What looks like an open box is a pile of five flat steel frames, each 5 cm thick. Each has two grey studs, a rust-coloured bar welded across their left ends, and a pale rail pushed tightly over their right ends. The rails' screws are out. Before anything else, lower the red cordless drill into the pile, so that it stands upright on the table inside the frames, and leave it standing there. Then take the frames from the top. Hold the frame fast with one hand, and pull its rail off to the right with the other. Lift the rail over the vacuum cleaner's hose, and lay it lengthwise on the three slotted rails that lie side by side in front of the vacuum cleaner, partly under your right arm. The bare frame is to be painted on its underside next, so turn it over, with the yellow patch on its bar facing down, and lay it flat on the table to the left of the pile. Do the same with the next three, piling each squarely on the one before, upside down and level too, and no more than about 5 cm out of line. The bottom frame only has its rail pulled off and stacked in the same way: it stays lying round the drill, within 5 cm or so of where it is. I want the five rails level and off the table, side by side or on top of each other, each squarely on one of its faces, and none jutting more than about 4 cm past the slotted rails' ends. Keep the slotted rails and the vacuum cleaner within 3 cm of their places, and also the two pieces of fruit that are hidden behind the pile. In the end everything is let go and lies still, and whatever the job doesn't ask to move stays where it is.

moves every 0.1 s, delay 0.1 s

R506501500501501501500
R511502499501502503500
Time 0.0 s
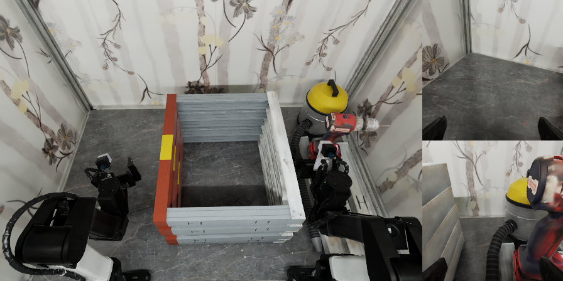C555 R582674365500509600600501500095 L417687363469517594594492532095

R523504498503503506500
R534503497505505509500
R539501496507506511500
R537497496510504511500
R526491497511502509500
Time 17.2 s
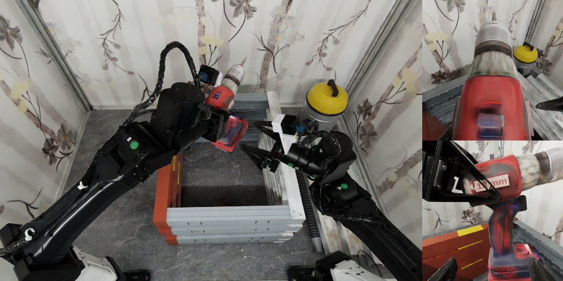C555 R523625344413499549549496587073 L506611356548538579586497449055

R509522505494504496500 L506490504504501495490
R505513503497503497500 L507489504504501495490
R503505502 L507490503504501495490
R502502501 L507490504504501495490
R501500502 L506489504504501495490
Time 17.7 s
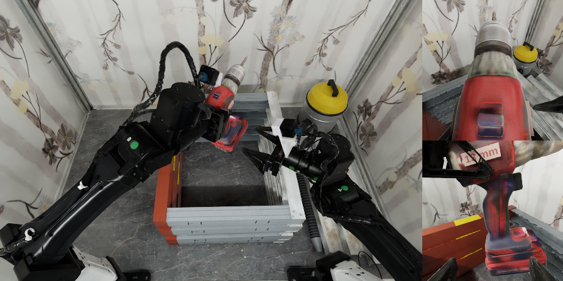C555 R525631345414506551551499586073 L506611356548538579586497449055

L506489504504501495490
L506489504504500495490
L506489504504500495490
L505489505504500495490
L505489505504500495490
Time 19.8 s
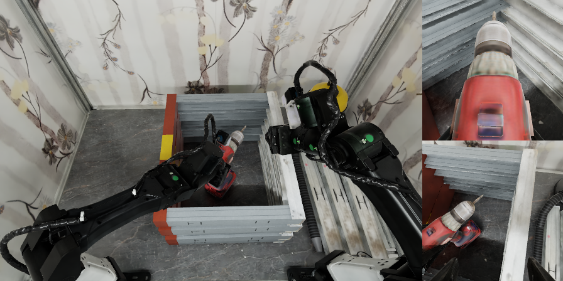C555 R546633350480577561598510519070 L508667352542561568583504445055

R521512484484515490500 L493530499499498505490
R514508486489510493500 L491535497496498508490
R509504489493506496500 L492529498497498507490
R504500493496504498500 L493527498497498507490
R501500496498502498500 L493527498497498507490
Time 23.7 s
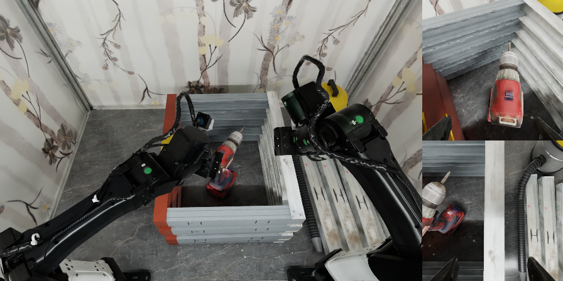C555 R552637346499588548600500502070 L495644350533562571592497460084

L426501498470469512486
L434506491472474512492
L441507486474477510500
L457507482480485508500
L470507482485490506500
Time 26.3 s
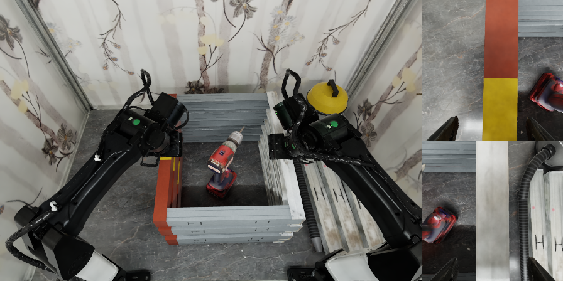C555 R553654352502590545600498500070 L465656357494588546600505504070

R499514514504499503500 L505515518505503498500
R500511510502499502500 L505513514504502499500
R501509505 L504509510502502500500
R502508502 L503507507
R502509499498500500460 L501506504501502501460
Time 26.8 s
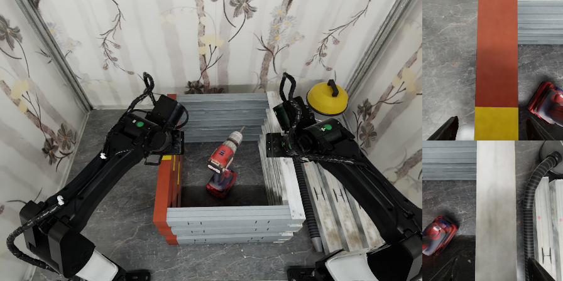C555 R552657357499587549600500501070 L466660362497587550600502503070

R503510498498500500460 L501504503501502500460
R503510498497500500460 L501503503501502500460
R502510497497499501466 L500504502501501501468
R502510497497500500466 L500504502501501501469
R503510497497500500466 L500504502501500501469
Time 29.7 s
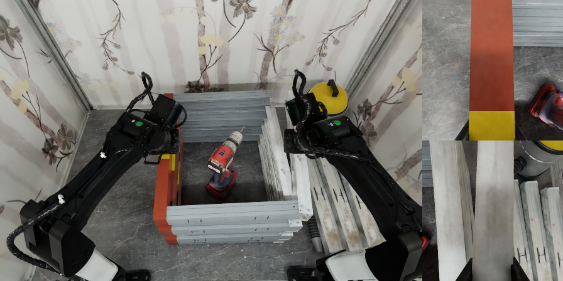C555 R565657360515586549599487493035 L465661363497586550600502504032

R510490487495491494490 L499509492495504505490
R506481494500496498490 L502504496498502502490
R505474498504500500490 L502502498499501501490
R505469502506502501490 L504500500500501500490
R505474502505502501490 L503500500
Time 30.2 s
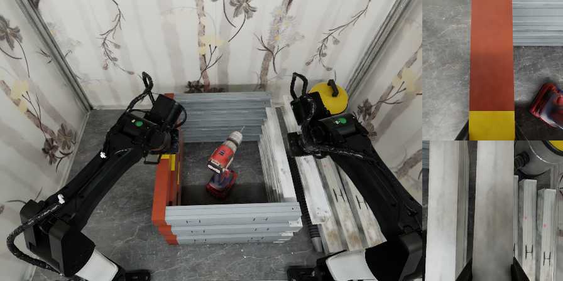C555 R567656358515588545598481504035 L465661363497586550600502503032

R505480500504502500490 L503500500
R504486499 L503500500
R503488499 L504500499
R503488499 L504500499
R503488500 L503500500
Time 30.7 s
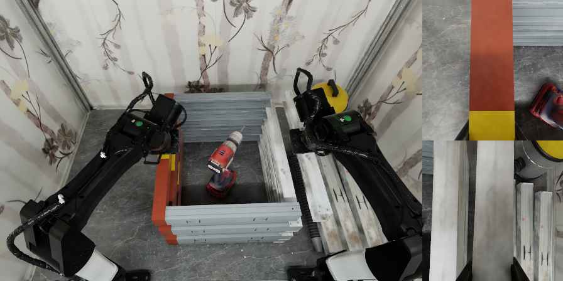C555 R568653358515588546598482503034 L465661363497586550600502503032

R503488500503501500490 L503500500
R503488500503501500490 L503500500
R503489500 L503500500
R503492500 L502500500
R503495499
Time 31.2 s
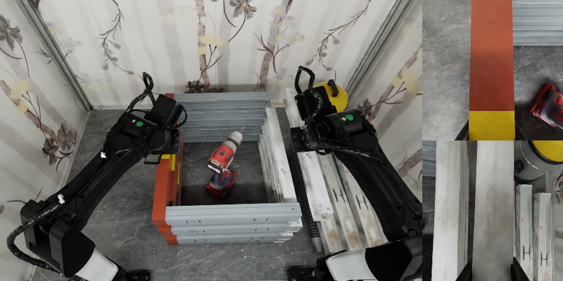C555 R568651359515587547598482503034 L465661363497586550600502503032

R502496499
R502497499
R501497499
R501497500
R501497500
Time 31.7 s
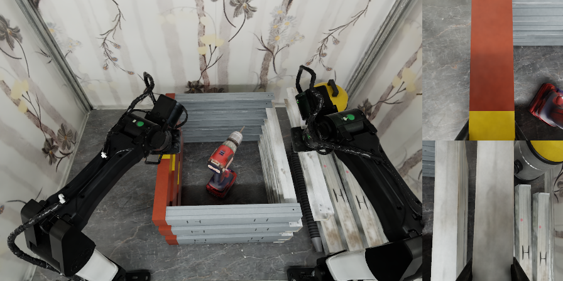C555 R568651358515587547598482502034 L466661363497586550600502502032

hold
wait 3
R502499500 L499498499
R505498500 L498496499500499500490
R514505498498499501490 L497496498
R521513496497498502490 L496495498
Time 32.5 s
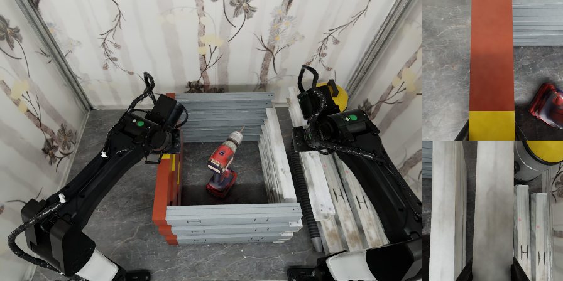C555 R570650358516586548598481501034 L466661363497586550600502502032

R530529492496496504490 L496495497
R534545489494493505490 L496495497
R534555486494491506490 L496492495501498500528
R531556487497489506490 L496488494501498500528
R529554487501488506490 L496480489501498499525
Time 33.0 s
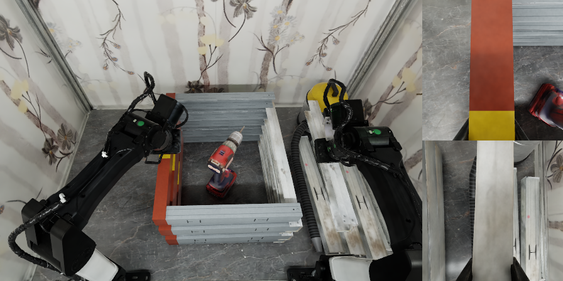C555 R588662352516590542599483499034 L466661363497586550600502502047

R529551487503488506490 L495472486
R530547492506489505490 L494464483503497496500
R530546496508490504490 L492458480504496493500
R524544503508491504490 L490452480507494486500
R519540507509492503490 L489447481510493480500
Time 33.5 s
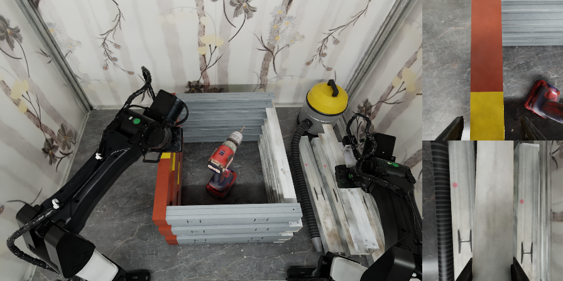C555 R606681343512590541599487500034 L467653360500586551600500501060

R508534512508492503490 L489445484513491475500
R502534512506493504490 L489446489514490471500
R495531510503493504490 L490447493515490469500
R492529506502494505490 L492450495515491468500
R490527503501495505490 L493451495515491467500
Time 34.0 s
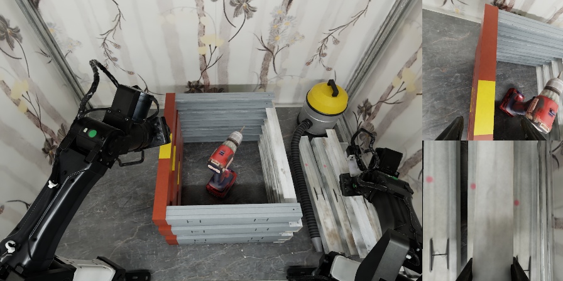C555 R612691344512588547599486502034 L463634356518574565595470508060

R489527500500496506490 L494448496516492466500
R489525498499497506490 L493445495517492466500
R489523497498497506490 L492442495518493465500
R489520497498497506490 L491440494519494465500
R489519497498497506490 L490438493519495465500
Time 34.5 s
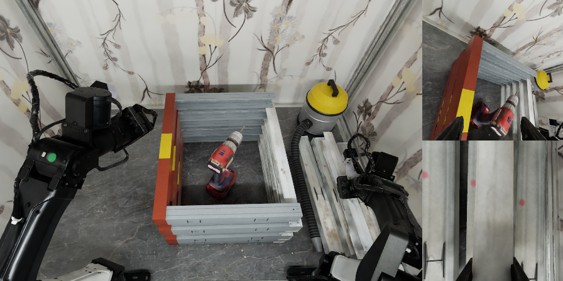C555 R612696344511588547599486502034 L458618354532553579577437511060

R489518497498497506490 L490436492520495465500
R489518496497497506490 L489434491520496465500
R489515495498497506520 L487433489521497465525
R489511494498497506520 L485431487521498465525
R490499488498497506518 L483431484522499466513
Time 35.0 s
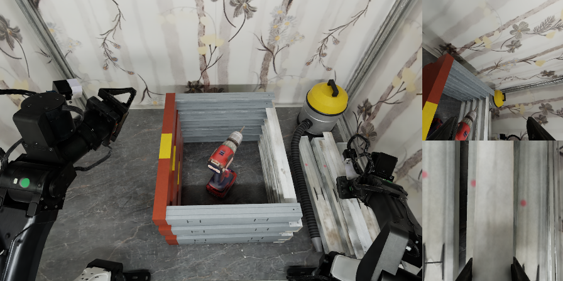C555 R612696344511587547599487503044 L452600353539522590545411502078

R491488484498497505500 L482429482522500466500
R487472478498496505500 L480429479523500466500
R484458478499494504500 L479429477523501467500
R473450479498489504500 L480434476522502469500
R462451477496485505500 L480438475522502472500
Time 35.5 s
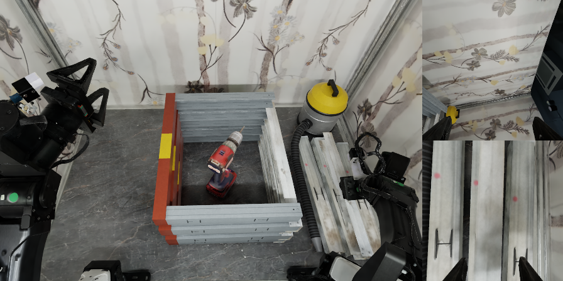C555 R612685340511586550599485504053 L442580350534488593508402485084

R445455478494479507500 L485449477519503478500
R433457479492474508500 L489459478516502483500
R426458479492471508500 L494470480512502489500
R425458477492470508500 L497479483509502493500
R425461472492469507500 L498485485507501496500
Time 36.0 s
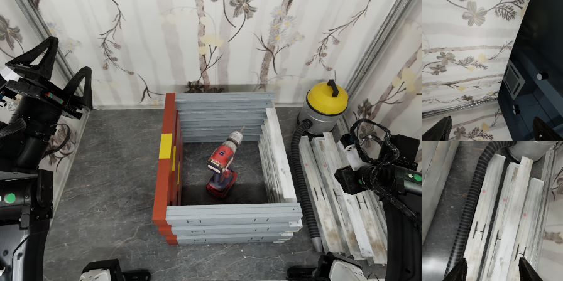C555 R594660337498584553594483530053 L437567347530468590486405471084

R424463470492468507500 L499488486506501498500
R423470467490467507500 L499490487506500498500
R423477466489466507500 L499490487506500499500
R421489465486466506500 L499492488505500499500
R421496464485466504500 L499494492504500500500
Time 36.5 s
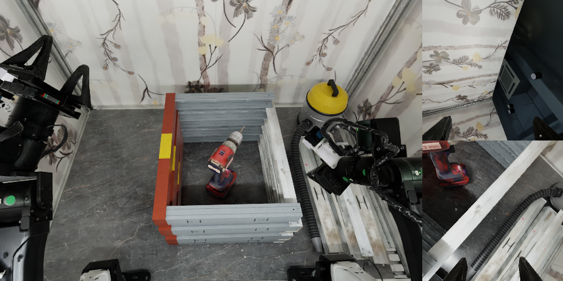C555 R564641330472584547570485570053 L437565345530464588483407468084

R421502462485467503521 L500498496
R423505463487468502521
R425508463488469501511 L500503503
R425508463489470500500 L500503503
R430507467491474500500 L499502502
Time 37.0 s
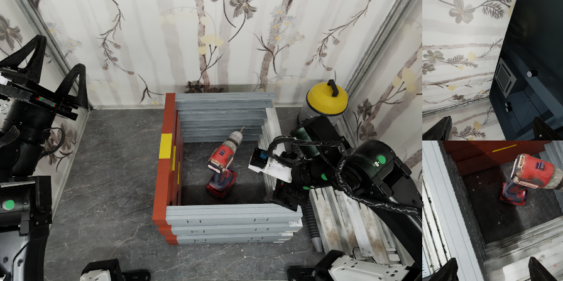C555 R531641316455587519528494596073 L437563343530461587483408464084

R436506471493477501500 L499502502
R452505478494484501500 L499502502
R465504483495488501500 L500502502
R479503488495493501500 L500502502
R488503491495496501500 L500501502
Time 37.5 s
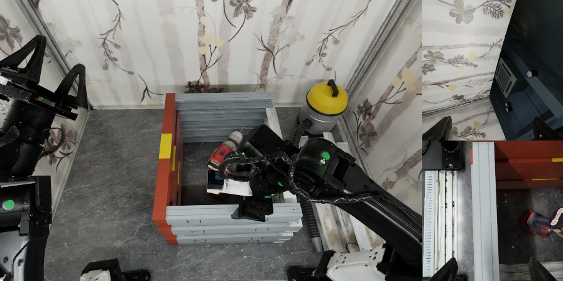C555 R511642308453588503502497600073 L437563343530461587483408464084

R493503493495497500500
R494504493495498500500
R494504493495498500500
R495504492495498500500
R496504493495498500500
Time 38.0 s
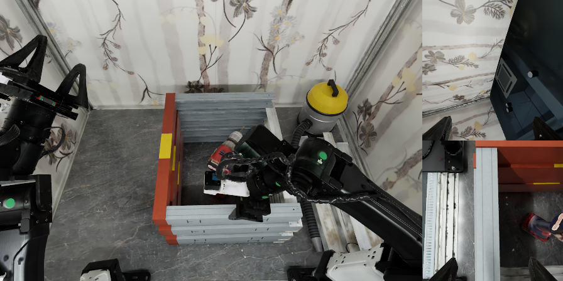C555 R510642308452588502500498600073 L437564344530461587483408465084

R497503495496499499500
R499502497
R500501498
R502500498
R503500499
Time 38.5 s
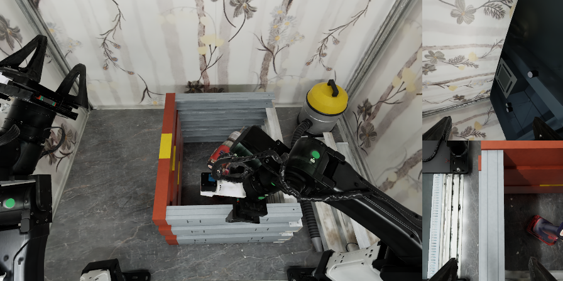C555 R508643306452588498499501600073 L437564344530461587483408465084

R502500499
hold
hold
hold
hold
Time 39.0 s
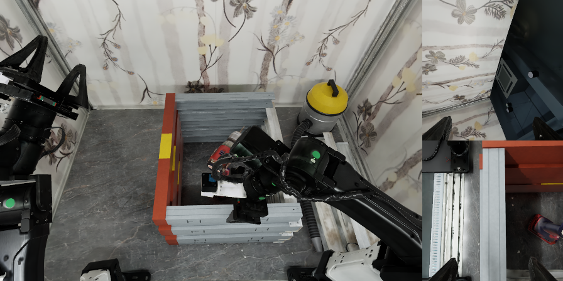C555 R509643306453588498499502600073 L436564344530462587483408466084

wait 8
R499506501
R496513501
R491525502
R487536502
R483539503
R479537505503501503500
R480528506504501504500
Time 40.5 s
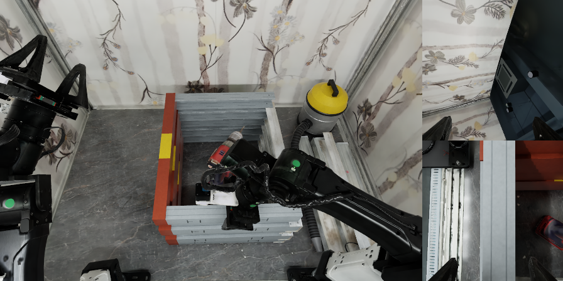C555 R505654305455589495498505600073 L437564344530461587483408465084

R482522507504501504500
R487513507503501503500
R491511506502501502500
R495510505
R497512504
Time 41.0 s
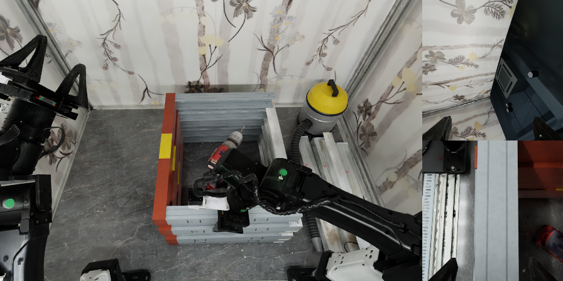C555 R500659306451587497497502600073 L437564344530461587483408465084

R499512503500501498460
R500512502500501498460
R500512502500501498460
R500512501500501498465
R501512501500501498466
